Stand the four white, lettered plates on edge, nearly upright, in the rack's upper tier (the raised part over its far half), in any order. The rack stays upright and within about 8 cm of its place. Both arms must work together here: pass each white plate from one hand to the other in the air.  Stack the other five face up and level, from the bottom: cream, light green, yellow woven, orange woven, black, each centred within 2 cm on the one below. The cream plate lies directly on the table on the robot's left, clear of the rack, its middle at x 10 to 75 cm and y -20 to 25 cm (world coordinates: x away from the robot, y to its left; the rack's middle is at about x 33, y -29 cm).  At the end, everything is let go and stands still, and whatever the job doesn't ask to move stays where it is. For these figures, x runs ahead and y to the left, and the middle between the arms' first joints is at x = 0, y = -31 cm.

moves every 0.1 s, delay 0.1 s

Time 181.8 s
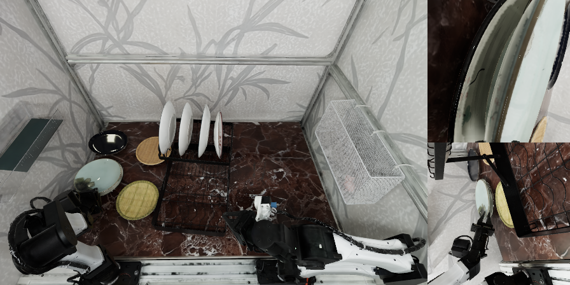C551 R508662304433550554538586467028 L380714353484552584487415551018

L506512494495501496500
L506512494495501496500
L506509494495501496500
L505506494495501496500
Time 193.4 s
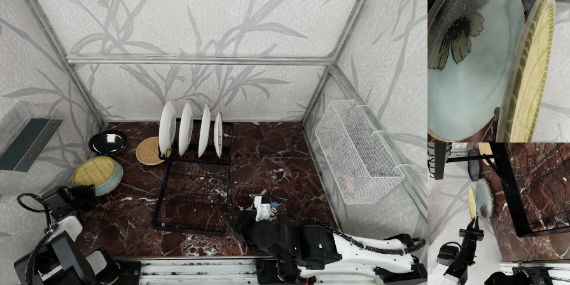C551 R508662304433550554538586467028 L382700351488550586485414549005

L492476511509500507496
L495483507506500505496
L497490504504500504496
L498494502502500502496
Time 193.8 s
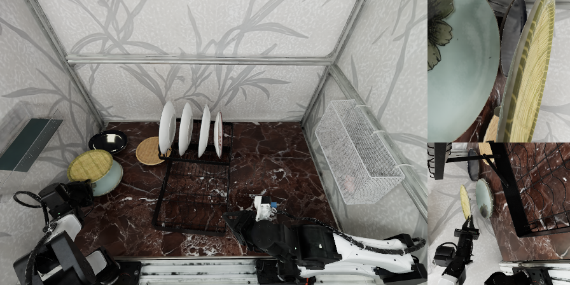C551 R508662304433550554538586467028 L380695354486544589490410543005

L499496501
hold
hold
hold
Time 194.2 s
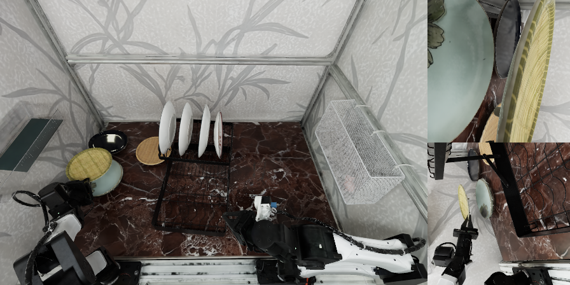C551 R508662304433550554538586467028 L380693354485542589491409541005

hold
hold
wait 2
L501502499
L501502499
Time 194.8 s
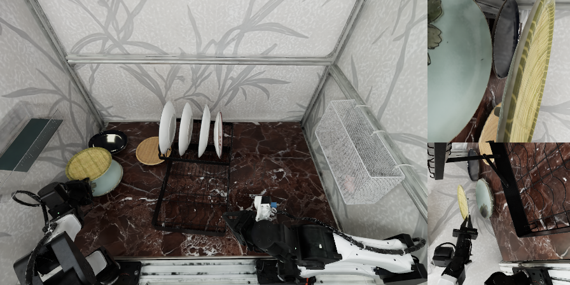C551 R508662304433550554538586467028 L379693354485542590492409541005

L501502499
L501503499
L501503499
L501503499
L500513499
L500522498498500499496
L500535498
L501543496497499498496
L501533496
L500523498
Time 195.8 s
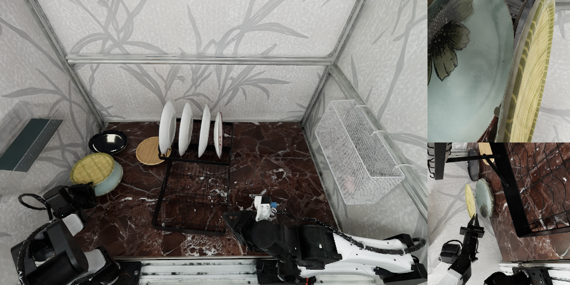C551 R508662304433550554538586467028 L380703353486547587488412545005

L498516501503500503496
L499515500503500503496
L501518498
L501515497
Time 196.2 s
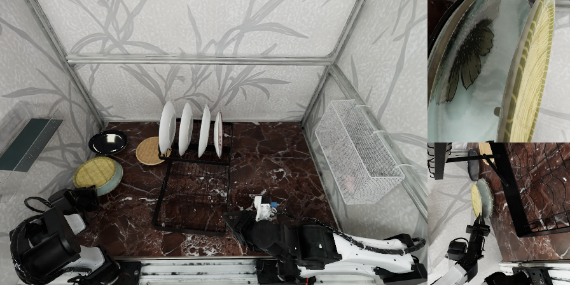C551 R508662304433550554538586467028 L379709354486547587488412545005

L501511498
L501510497501500501496
L501510497
L502511497
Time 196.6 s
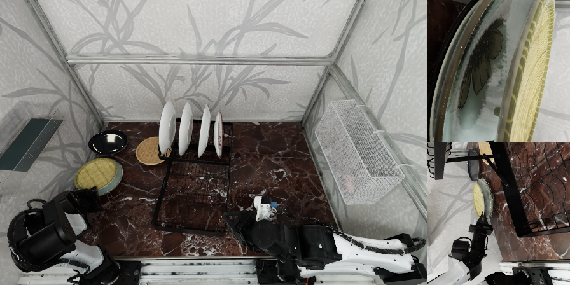C551 R508662304433550554538586467028 L379711354485545588489411544005

L503510496
L504508495
L503506495500500500514
L503507494499500500514
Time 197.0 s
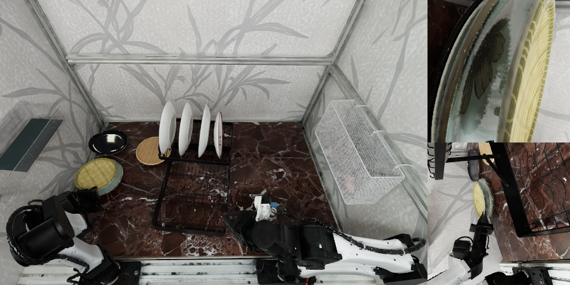C551 R508662304433550554538586467028 L379712354485544588490410543005

L504509494498500499511
L505511494497500498500
L504510495497500498500
L503508496
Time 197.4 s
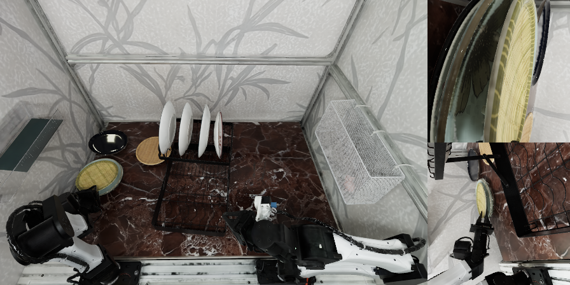C551 R508662304433550554538586467028 L379713354485544589490410542017

L502502497
L501498498
L500498498497500499500
L500498499494500499500
